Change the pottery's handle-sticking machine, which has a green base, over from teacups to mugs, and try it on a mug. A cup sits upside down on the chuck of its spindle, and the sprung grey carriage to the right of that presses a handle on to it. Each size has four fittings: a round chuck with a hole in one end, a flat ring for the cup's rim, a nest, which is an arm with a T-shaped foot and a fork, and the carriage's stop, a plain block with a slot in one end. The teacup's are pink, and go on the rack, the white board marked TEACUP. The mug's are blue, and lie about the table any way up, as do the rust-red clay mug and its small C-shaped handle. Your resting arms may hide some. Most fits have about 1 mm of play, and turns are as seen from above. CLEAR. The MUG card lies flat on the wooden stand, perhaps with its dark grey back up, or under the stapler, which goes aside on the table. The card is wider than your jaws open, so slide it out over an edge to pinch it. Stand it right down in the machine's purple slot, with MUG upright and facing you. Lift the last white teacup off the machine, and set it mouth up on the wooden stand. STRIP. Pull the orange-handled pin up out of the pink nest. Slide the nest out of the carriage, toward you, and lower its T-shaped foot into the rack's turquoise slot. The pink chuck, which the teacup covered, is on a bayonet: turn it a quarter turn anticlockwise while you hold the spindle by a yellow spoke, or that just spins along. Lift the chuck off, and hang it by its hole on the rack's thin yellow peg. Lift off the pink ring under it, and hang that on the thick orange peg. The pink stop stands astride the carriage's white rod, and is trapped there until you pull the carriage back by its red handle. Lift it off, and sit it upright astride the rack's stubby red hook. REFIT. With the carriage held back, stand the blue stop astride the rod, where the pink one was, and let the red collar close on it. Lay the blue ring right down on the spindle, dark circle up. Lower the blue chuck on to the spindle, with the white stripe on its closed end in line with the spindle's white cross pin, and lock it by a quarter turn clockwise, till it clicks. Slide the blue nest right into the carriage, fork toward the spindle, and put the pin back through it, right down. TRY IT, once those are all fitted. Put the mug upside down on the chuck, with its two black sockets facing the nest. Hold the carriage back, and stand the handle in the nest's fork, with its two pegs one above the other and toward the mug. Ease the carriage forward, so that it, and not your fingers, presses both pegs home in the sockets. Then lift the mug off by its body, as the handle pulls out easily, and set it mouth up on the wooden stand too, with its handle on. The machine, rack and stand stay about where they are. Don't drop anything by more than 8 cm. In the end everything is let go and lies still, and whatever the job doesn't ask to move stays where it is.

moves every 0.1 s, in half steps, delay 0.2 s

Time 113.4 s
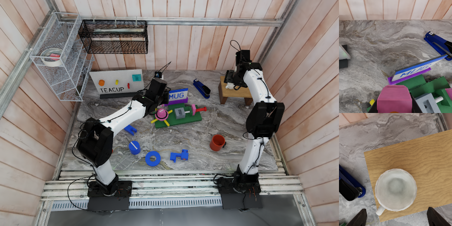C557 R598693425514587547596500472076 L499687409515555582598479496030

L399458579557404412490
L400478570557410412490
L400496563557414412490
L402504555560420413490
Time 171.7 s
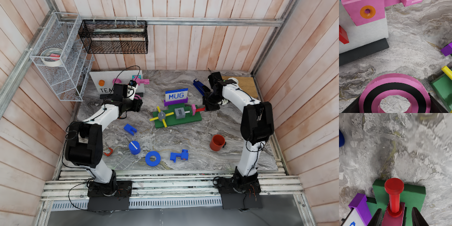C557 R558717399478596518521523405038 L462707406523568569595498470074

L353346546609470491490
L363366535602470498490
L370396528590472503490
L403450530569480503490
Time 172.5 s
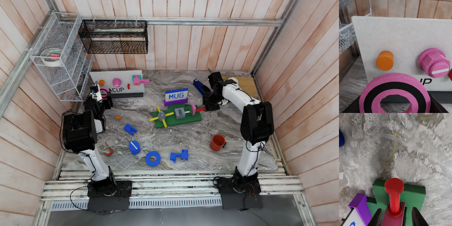C557 R558717399478596518521523405038 L418705417495517598600496506074

L477436560533500507490
L483436540529500507490
L488444522523500506490
L492452510518500505490
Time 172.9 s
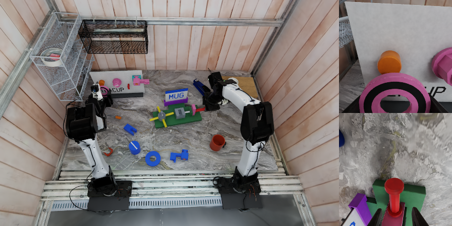C557 R558716399478596518521523405038 L415707426494509599600496506074

L494452509518500505490
L494454509518500505490
L494452509518500505490
L496458508515500505490
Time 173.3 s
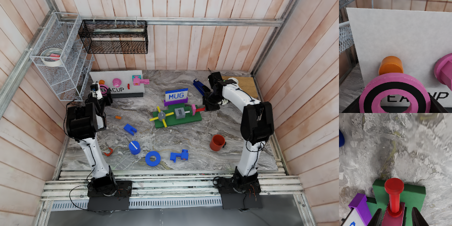C557 R558716399478596518521523405038 L415706426494508600600496506074

L496470505509500503490
L499484503
L501492502
L500494500
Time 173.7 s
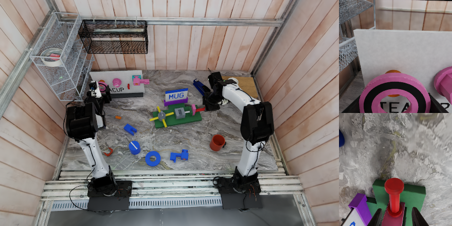C557 R558716399478596518521523405038 L414702427494502600600498506074

L500496500
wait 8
L499496506
L498496511
L498496511499502503490
L499502513
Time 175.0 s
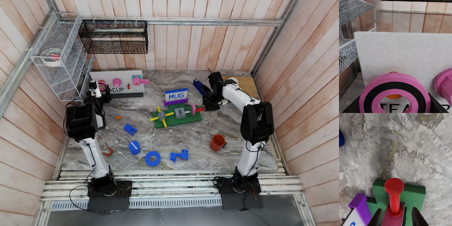C557 R558716399478596518521523405038 L414701428494501600600498506074

L499510513
L502514511
L502520506
L504526502493500500490
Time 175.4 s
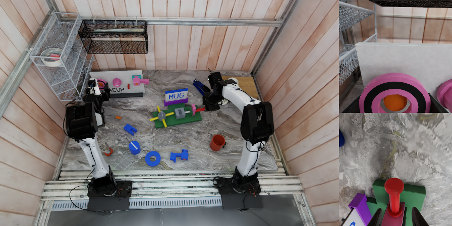C557 R558716399478596518521523405038 L413698430493499600600498507074

L503526501493500500490
L504526502493500500490
L504524502
L506522501
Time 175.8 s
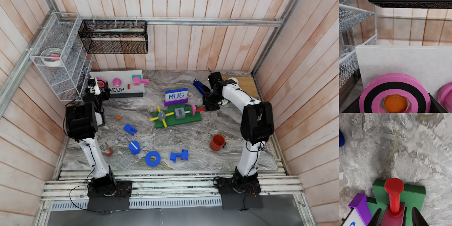C557 R558716399478596518521523405038 L413698430493500600600498507074

L503520501
L501518502
L500516500
L500510500
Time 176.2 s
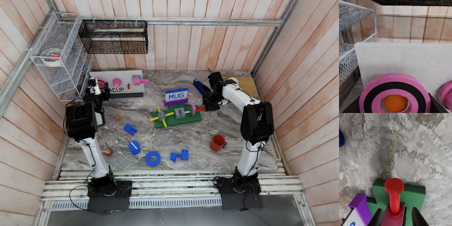C557 R558716399478596518521523405038 L413699430493501600600499507074

hold
hold
hold
L501500502
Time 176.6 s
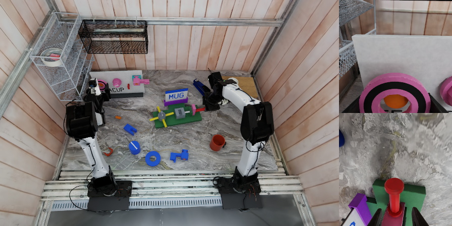C557 R558716399478596518521523405038 L413701430493502600600499507074

L501500504
L500502507
L500500512
L501498509
L502496506
hold
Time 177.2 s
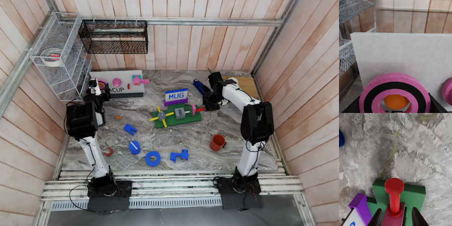C557 R558716399478596518521523405038 L413702431494502600600499506074

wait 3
L505498504
L506500506
L504500509
L498502511
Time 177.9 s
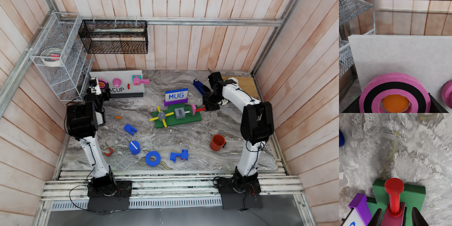C557 R558716399478596518521523405038 L414701432494502600600499506074

L497504514
L497504517
L497504514
L498504508
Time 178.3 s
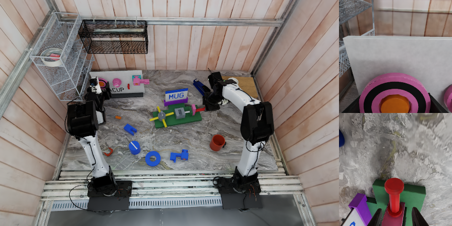C557 R558716399478596518521523405038 L413702434494502600600499506074

hold
hold
hold
L500502500500500500514
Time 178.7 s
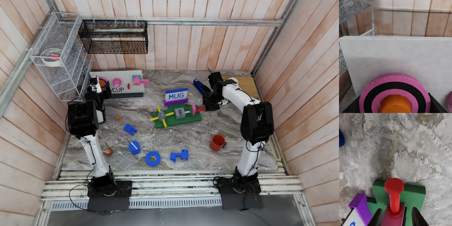C557 R558716399478596518521523405038 L413702435494502600600499506074

L500502500500500500513
L500500500500500500510
L500500500
hold
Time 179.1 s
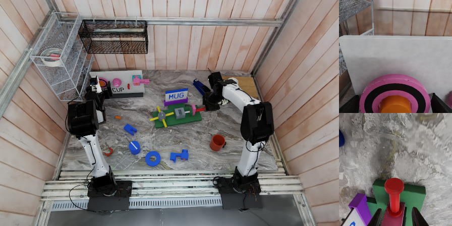C557 R558716399478596518521523405038 L413702435494502600600499506085

hold
L502492477504502499500
R502502499498502501500 L506484455508502502500
L514496424504506502500
L523496404499508503500
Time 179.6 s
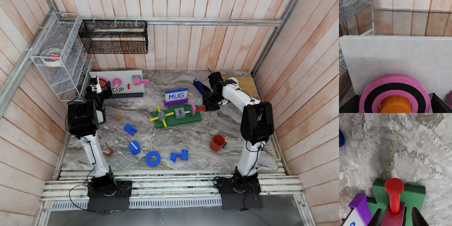C557 R558716399478596518521523405038 L413703434494502600600499506085

L550478409498518504500
L575468424497528507500
L616470440496542508493
L648484445489550509493
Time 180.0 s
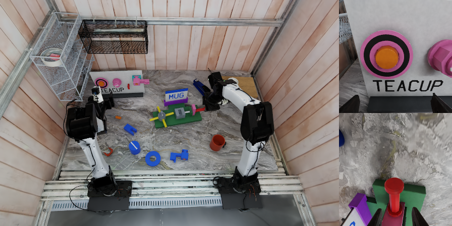C557 R558716399477596518521523405038 L419708419498510600600498502085

L671496447484558508488
L673500446481560508492
L667498448481560508491
L666500446478558507494
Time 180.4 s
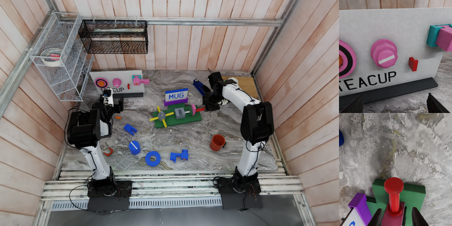C557 R558716399477596518521522405038 L441706413521514597598501479074

L666500443478560507491
L663494443481560508494
L658482446484560508492
L658474446487560509494
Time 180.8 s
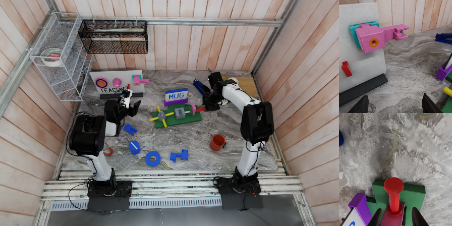C557 R558716399477596518520522405038 L472706405551525582585501447062

L658470442488560508492
L656470438488560508494
L654474439490562507500
L655476444492562505500
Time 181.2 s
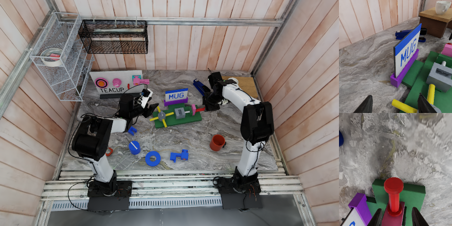C557 R558716399477596518520522405038 L499702398573530562564501423052

L654500461492560505500
L652526472492558505500
L622560492489548505500
L593578506489538505500
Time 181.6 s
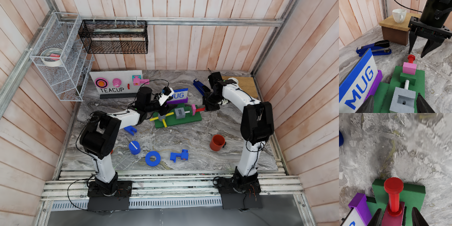C557 R558716399477596518520522405038 L522696394586531540541503409051

L554578510489526502500
L531566511491518501500
L513534501494512499500
L505504497499508498500
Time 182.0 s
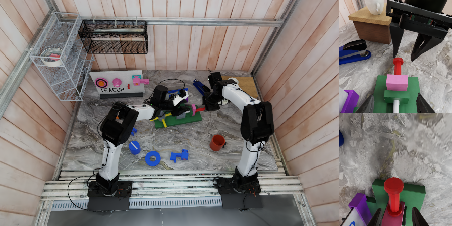C557 R558716399477596518520522405038 L538710396591535523525500403051

L501488494501508497500
L500486493501506497500
L500488493498506497500
L499490491498506497500
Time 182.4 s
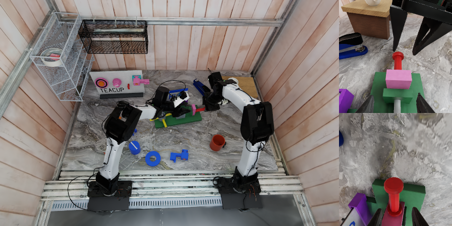C557 R558716399477596518520522405038 L539713397591536521523499403051

L498492494
L499492496
L499494498
L498494501
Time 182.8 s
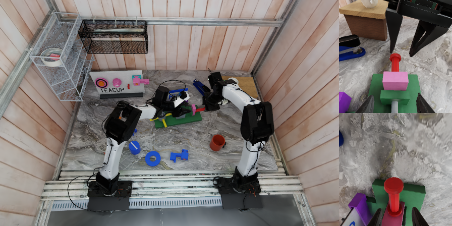C557 R558716399477596518520522405038 L539713396592535519521498402051

L497494502
L498494504
L498494504
L499494503
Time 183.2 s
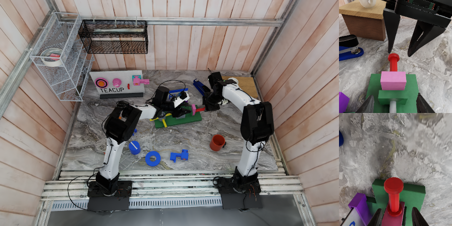C557 R558716399477596518520522405038 L539713395592535518520497402051

L500494500
L500494500
L500494500
L500494500
L500494500
L500494500
L500494500
L500496500
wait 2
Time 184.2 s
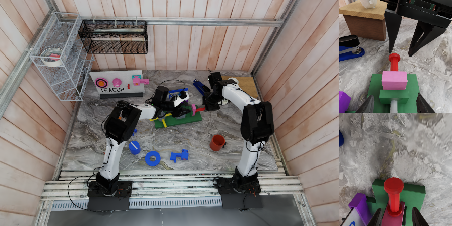C557 R558716399477596518520522405038 L539712396592535518520497402051

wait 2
R492514505501500502500 L513504506501498502500
R485526510 L525508510504498502500
R486528512 L527508511
R487532516 L528520510
R485534514 L525536505
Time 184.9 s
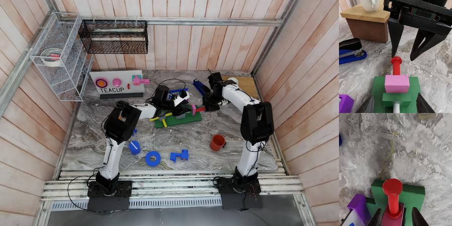C557 R558718399477596518520522405038 L540710397592534520521500402051

R485534514 L523546506494498506500
R488528510 L517552503492498505500
R488524510 L514554503492498505500
R487524509 L513552501492498505500
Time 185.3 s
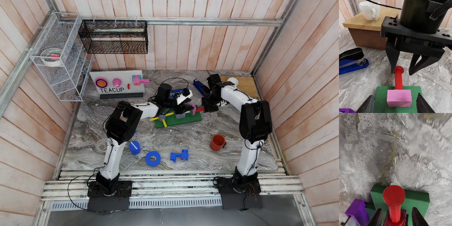C557 R558721400477596518519522404038 L543708398592532521521503402051

R487526509 L517550503492498505500
R487530509 L516546502492498505500
R487530509 L511544502492498505500
R488524508 L507546500491498504500
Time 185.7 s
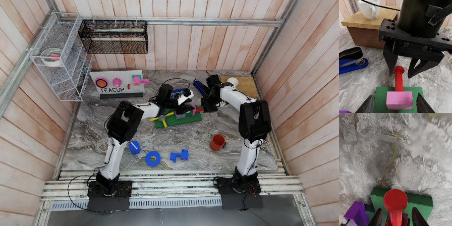C557 R557723401477596518519523405038 L544709398592533521521503402051

R489518505 L504548499491498504500
R491512504 L504548499491498504500
R491512504 L504548499492498505500
R491512504 L504542499493498504500
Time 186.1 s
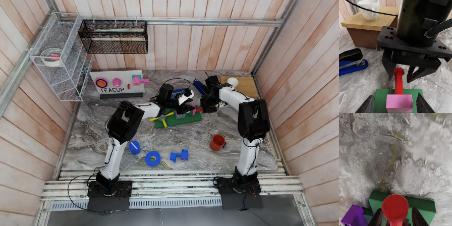C557 R557725401477596518519523405038 L545709398592533521521503402051

R491512504 L504522499
R492510503 L503502501
R497508502 L501494502
L501494502
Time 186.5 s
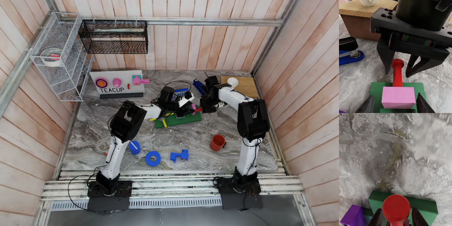C557 R556726402477596518519523405038 L545715398591536520522499402051

L501494502
L501494502
L501494502
L500496500
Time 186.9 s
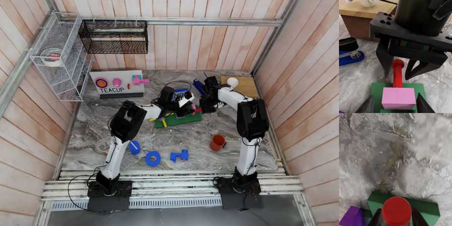C557 R555726402477596518519523405038 L545715398591536520522500402051

hold
hold
hold
R500500500501500502462 L500498500500502500460
R500500500501500502462 L500498500500502500460
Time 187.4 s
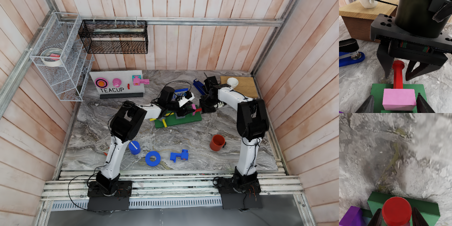C557 R555726402477596518520523405038 L546715398591535520522500402051

R502500499501500502483 L498498504500500500468
R503500501500502500484 L497500507501498502468
R503500501500502500484 L497500507501498502468
R503500501500502500484
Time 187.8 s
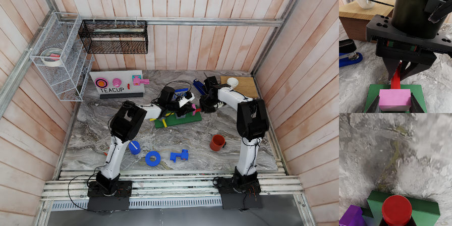C557 R555726402476595518520523405017 L546715397592535519520499402034

hold
hold
hold
hold
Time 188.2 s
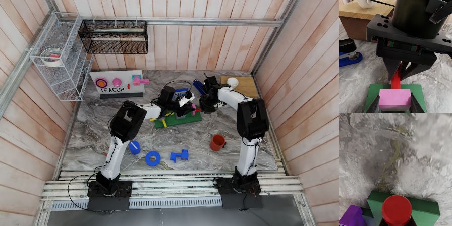C557 R555726402476595518520523405017 L546715398592535519520499402034

R511500502
R519500504
R528500506
R538500506
R546500508
R554500510
R552500509
R554500510501502494490
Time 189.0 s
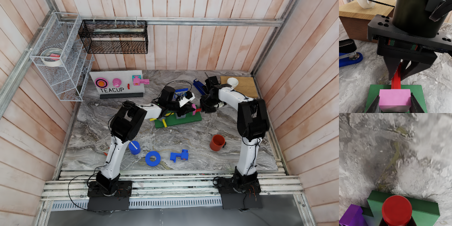C557 R556726402473595518520523405017 L546715398591536519521499402034

R557500510502502492490
R560500511502504492490
R558500512502504489490
R560500511502504489490
